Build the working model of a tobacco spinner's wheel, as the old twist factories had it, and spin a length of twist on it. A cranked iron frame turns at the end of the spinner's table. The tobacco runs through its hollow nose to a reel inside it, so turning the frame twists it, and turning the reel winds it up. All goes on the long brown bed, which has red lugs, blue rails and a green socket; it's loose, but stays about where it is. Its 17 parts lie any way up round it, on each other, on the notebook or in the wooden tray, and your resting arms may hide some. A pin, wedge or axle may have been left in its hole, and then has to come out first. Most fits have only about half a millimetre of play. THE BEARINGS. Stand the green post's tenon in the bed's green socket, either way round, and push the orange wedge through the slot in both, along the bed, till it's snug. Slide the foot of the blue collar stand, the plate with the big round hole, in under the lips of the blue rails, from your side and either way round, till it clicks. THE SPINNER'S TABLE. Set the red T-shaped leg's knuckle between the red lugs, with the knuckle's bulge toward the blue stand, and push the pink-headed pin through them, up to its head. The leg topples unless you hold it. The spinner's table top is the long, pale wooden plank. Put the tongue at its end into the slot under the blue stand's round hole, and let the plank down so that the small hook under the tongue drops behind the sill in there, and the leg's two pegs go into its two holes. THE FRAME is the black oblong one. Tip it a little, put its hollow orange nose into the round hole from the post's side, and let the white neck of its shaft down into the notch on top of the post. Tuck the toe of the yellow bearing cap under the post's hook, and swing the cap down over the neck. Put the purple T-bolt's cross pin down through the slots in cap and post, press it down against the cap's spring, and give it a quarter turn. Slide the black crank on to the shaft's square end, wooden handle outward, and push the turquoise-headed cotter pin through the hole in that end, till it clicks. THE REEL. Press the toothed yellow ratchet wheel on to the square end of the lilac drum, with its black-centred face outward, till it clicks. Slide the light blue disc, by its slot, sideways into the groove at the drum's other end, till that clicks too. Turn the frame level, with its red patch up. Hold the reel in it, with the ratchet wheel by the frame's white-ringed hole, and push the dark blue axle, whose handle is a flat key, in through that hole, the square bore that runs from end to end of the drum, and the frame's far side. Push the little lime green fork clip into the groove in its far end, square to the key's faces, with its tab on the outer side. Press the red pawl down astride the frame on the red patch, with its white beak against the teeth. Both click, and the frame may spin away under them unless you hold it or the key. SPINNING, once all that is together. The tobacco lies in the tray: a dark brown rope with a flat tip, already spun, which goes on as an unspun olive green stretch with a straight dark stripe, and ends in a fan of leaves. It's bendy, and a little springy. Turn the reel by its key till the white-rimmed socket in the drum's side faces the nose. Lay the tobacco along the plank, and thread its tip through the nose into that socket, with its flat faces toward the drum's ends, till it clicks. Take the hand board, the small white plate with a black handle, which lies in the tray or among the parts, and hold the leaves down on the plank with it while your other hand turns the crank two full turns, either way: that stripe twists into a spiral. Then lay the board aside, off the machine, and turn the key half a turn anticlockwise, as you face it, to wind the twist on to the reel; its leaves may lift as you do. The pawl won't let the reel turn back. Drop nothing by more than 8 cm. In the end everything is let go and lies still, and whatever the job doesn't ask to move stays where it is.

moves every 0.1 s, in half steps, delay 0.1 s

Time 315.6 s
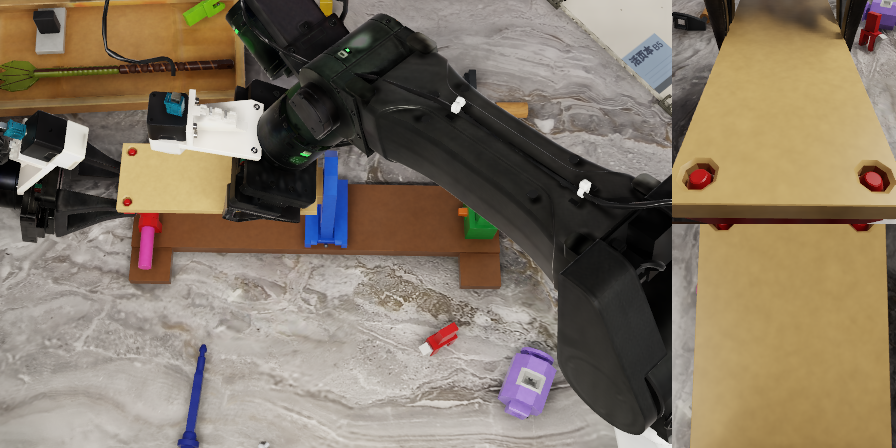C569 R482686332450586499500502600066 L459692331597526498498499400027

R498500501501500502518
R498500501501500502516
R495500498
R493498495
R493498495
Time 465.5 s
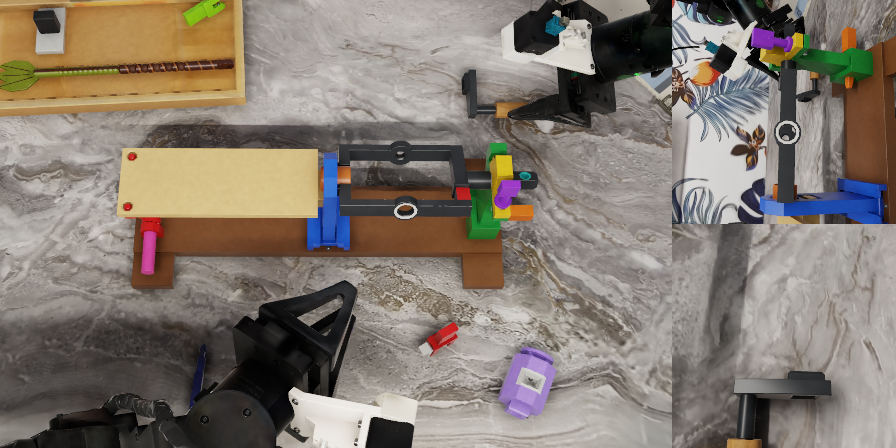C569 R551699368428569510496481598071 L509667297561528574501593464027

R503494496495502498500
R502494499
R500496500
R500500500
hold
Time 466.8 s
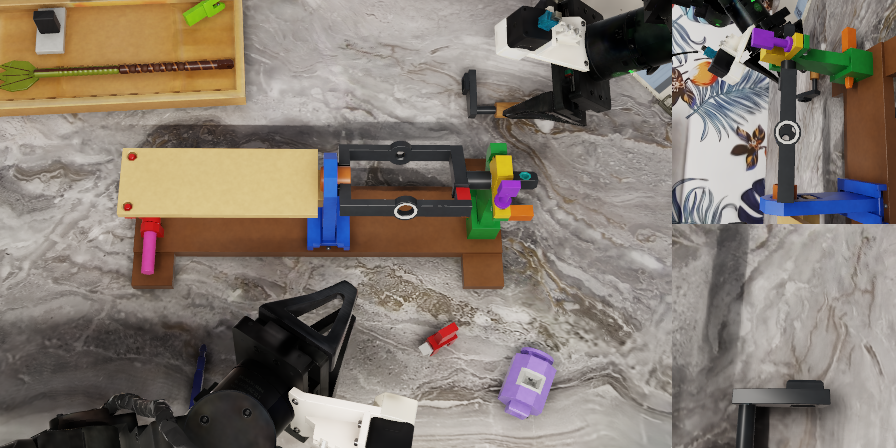C569 R549699369429569509497483599071 L509667297561528574501593464027

R477538498
R481538498
R483540498
R488538495493500499500
R486538494493500499500
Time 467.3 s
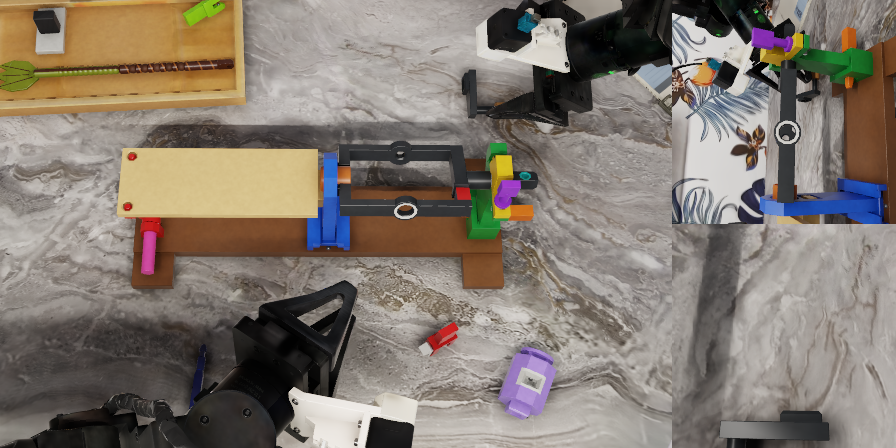C569 R546701370429570510497483598071 L509667297561528574501593464027

R486538494
R486534494
R488530495
R492530493
R494530492
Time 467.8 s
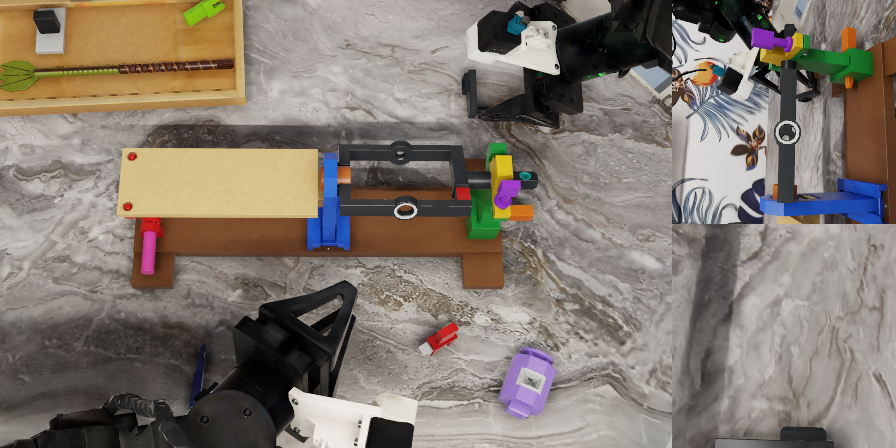C569 R544702370429570510497483599071 L509667297561528574501593464027

R495530491
R495530491
R495526491
R497514495
hold
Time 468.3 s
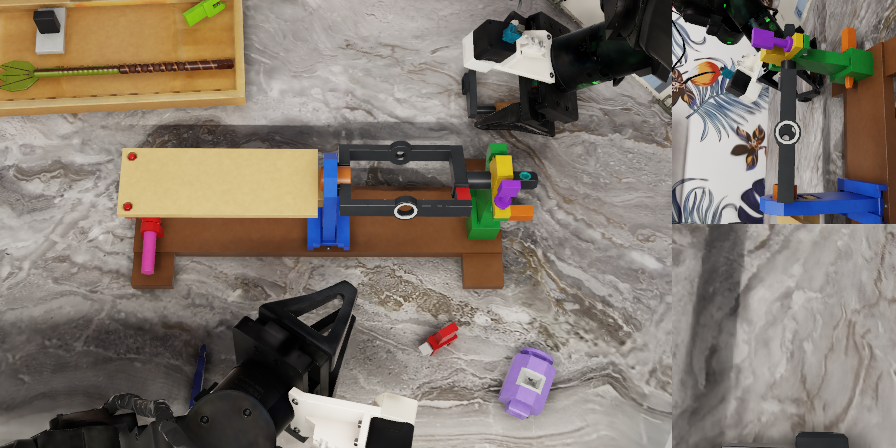C569 R544707368429570507497486599071 L509667297561528574501593464027

hold
hold
hold
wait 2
R500498500501500502460
R500498500503500501460
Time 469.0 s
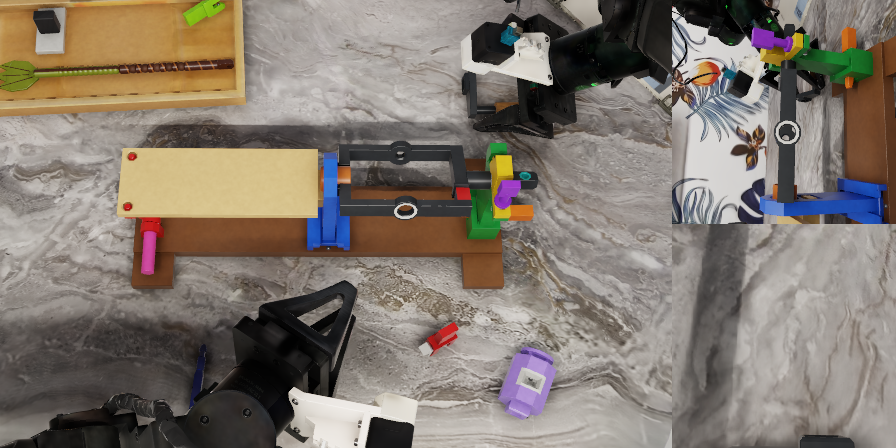C569 R544707369429570508497486599062 L509667297561528574501593464027

R500498500501500502460
R502498499500500500460
R500498500502500499460
R500498500502500499460
hold
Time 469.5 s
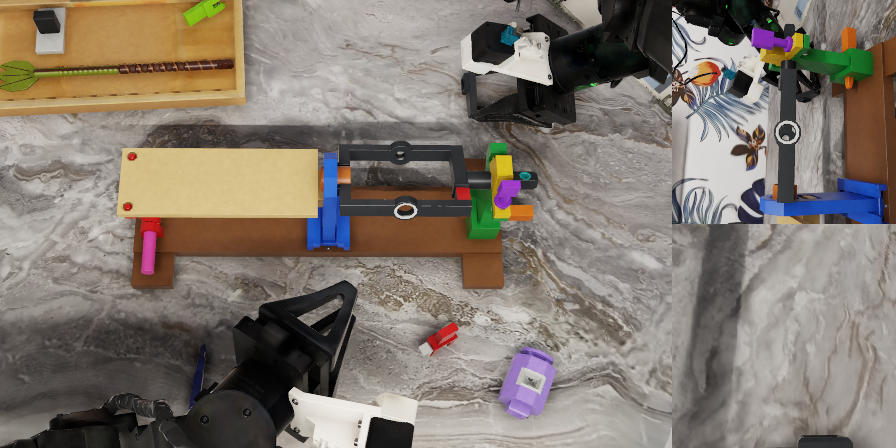C569 R543706369429570508497486599048 L509667297561528574500593464027

hold
hold
hold
R502464499 L511498512482498496500
R501430497 L519496524465496493500
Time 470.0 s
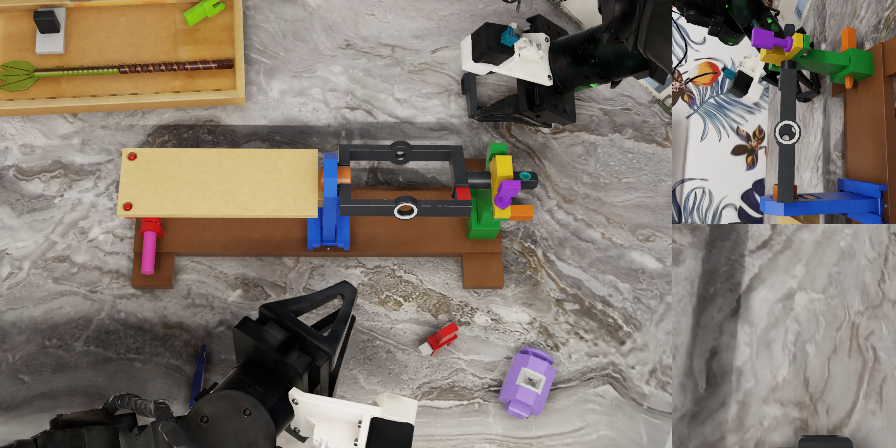C569 R543706369429570508497485599048 L509668297561529574500593463027

R523406479504504503490 L529492535445494490500
R543386466511506503490 L534496539431494488500
R566386444516510505490 L534514536418496490500
R584402428516512505490 L537528533409496493500
R573432424522510504490 L537532528402496492500
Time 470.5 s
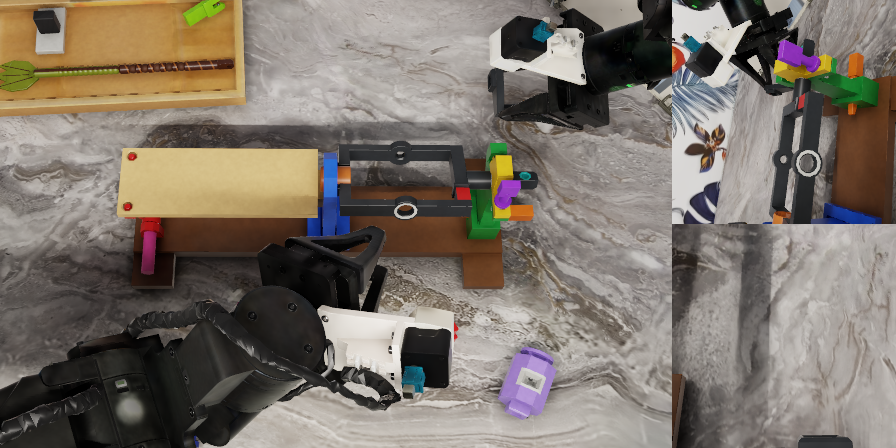C569 R550694361430570513501484599048 L515661307561544566512577438027

R553448428530506505490 L538530526397496492500
R527458448544498507490 L535528520394498491500
R513460469558494504490 L534526518393498490500
R509462486569492503490 L532534510392496490500
R506464490572492501490 L532538506392494490500
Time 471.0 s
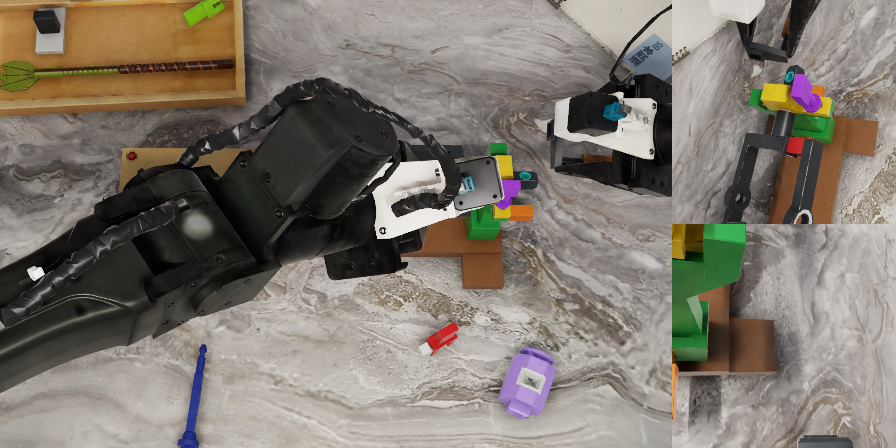C569 R560689345431567526506469595048 L524660320564567538521532408027

R509462495575492502490 L530548502392488490500
R507460496577490501490 L528556501393484492500
R504460495577490501490 L526562502395478493500
R504458494576490499490 L528562506395476493500
R503456496575490497490 L515544494421482495500
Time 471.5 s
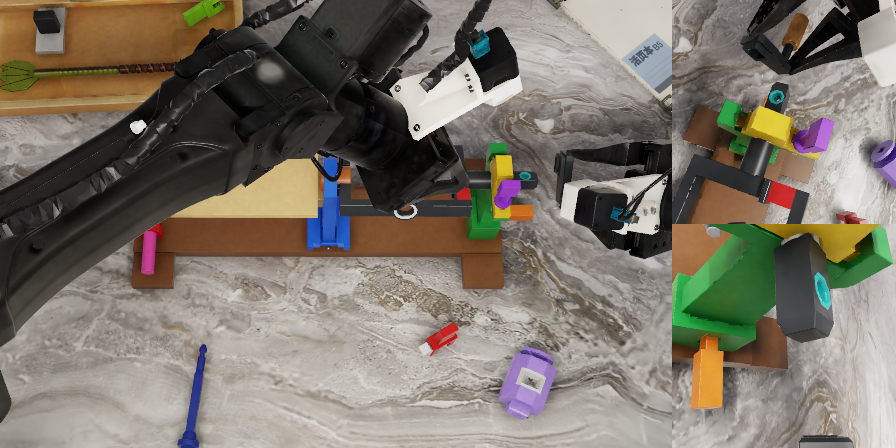C569 R561690336430555546505439579048 L532668328567574503532475408027

R504454495573492498490 L506524486447490498500
R504454498571492497490 L497504477470496499500
R503454496568492497490 L501492484483500498500
R498452501563490497490 L501496488488500499500
R495452503559492497490 L500496491490500498500
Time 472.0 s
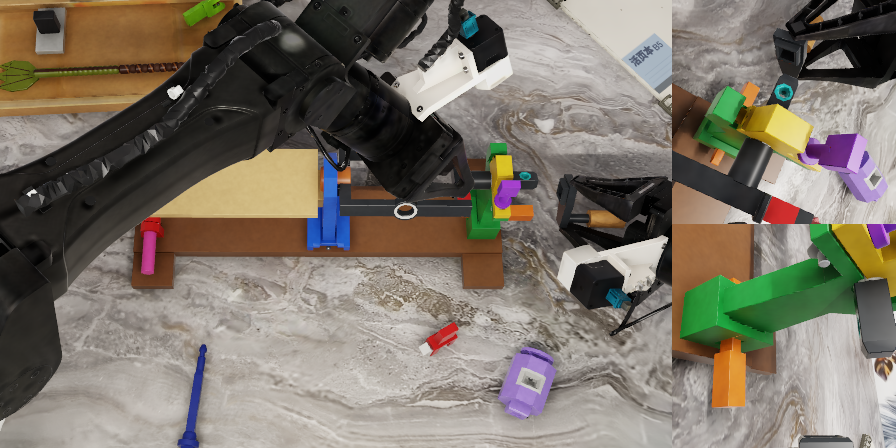C569 R561690330430538560503417556048 L533672328568572490537453420027

R477452507546492497490 L501500493493502499500
R463456510533494499490 L500502496
R470462516522496500490
R487468518517500498490 L500508500
R506472520513504498490 L499512503
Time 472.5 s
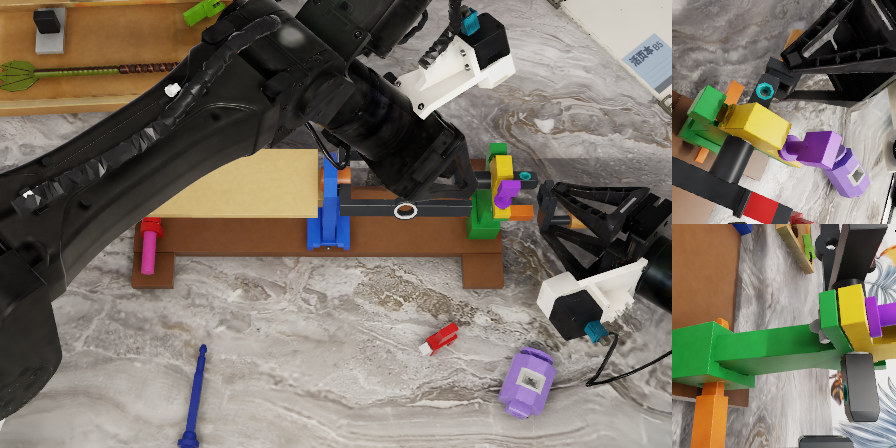C569 R556687328427527563501409541048 L533671326569571487536450421027

R506476517511504499490 L499510503
R506478515510502497490 L499506503
R505480513510502497490
R504484512508502498490
R503486510506502499490
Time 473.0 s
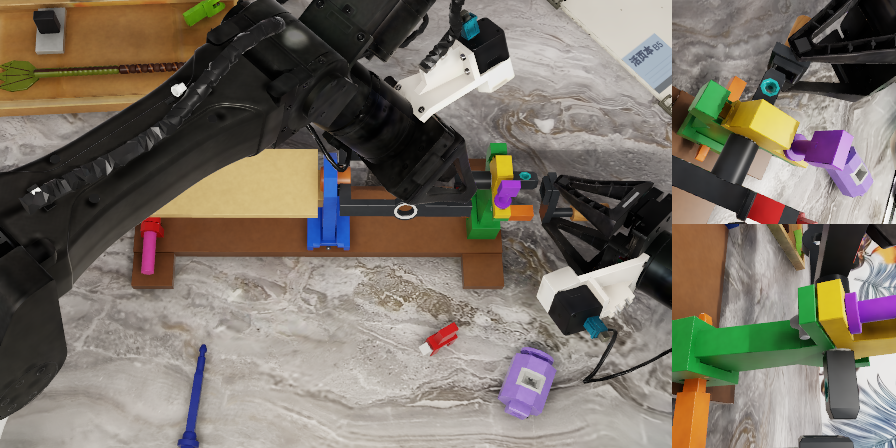C569 R556685329428526564501408538048 L533672326568572486537449422027

R502490508
R501494506
R500496504
R501496502
hold
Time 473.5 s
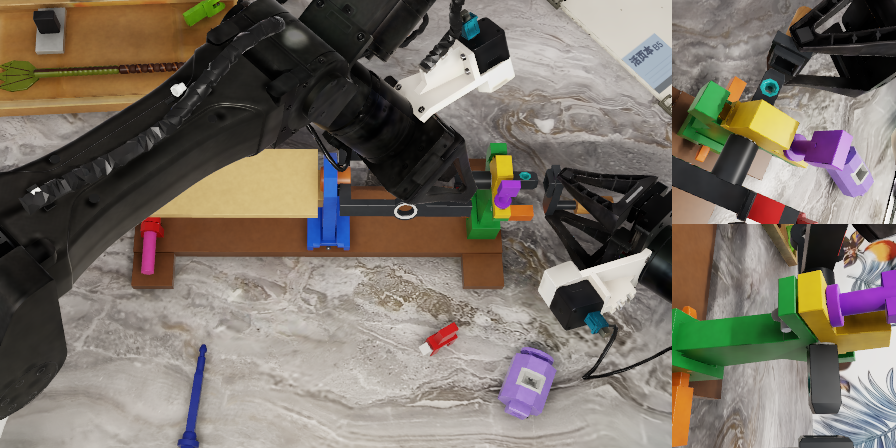C569 R557684331429524566501407536048 L533672326569571486536450422027

hold
hold
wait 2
R494502501496500502505
R487502502
R489500501
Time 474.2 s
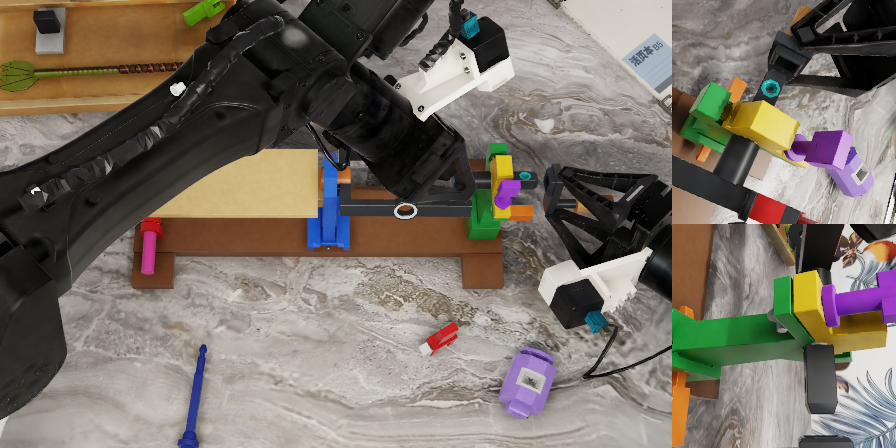C569 R556683331428524565501407536048 L533672326569571486536450422027

R495500503
R499500503
R496500502
R494500501
R494500501
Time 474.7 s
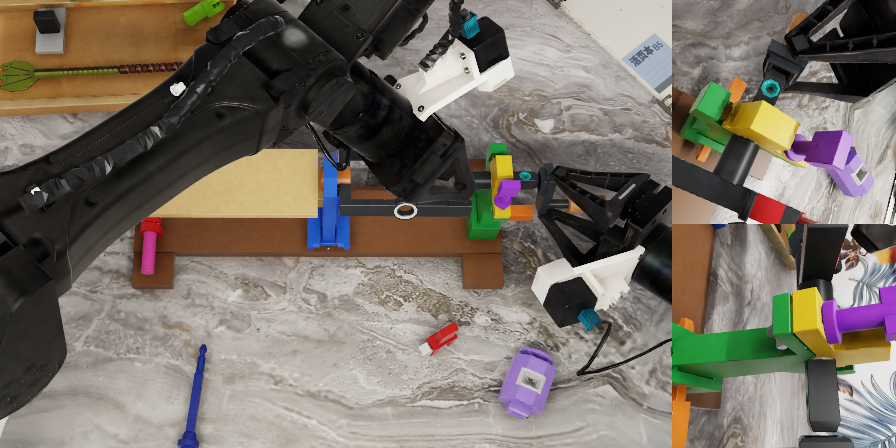C569 R555683331428525565501407537048 L533672326569571486536450422027

R496500500
hold
hold
hold
hold
